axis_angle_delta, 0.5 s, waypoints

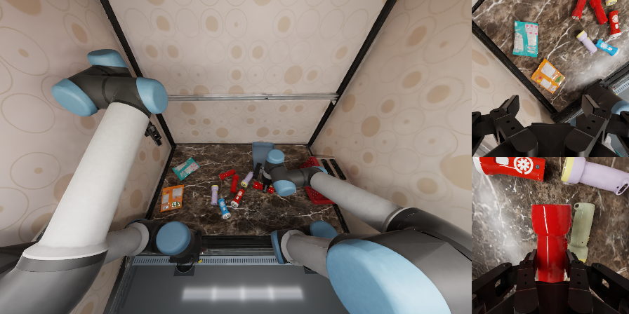R 277 -121 117, 0 0 -100, 94 -35 0, 34. L 319 396 468, 0 0 -100, -65 -76 0, 85. Camera -127 56 884, 64 -1 -77, -1 -100 0

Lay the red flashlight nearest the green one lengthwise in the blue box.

right position: 12.7 -2.9 1.9; rotation: 0.00 0.00 -1.00 34.4; gripper: 0.0
left position: 0.0 0.0 0.0
